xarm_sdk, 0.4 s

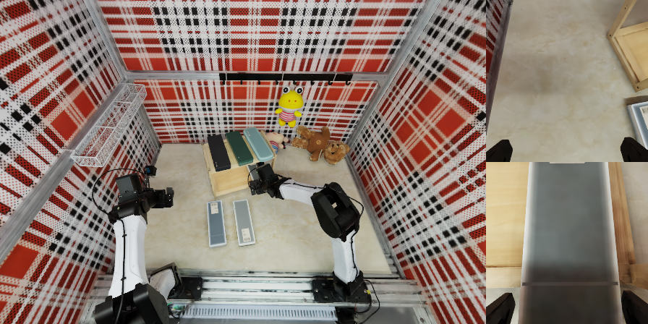R 447 -31 44, 60 18 -78, 30 -96 1, 86. L 288 379 210, 69 0 -72, 1 -100 1, 86. Camera -106 52 882, 64 1 -77, 2 -100 0
right.set_servo_cartesian([447.1, -31.1, 44.0, 179.3, -38.7, 17.6])
right.set_gripper_position(844)
left.set_servo_cartesian([288.5, 379.5, 209.6, 179.6, -43.7, 0.8])
left.set_gripper_position(846)

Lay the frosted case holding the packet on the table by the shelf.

right.set_servo_cartesian([448.2, -32.9, 43.7, 179.3, -38.6, 17.5])
right.set_gripper_position(848)
left.set_servo_cartesian([288.6, 379.5, 209.6, 179.6, -43.8, 0.7])
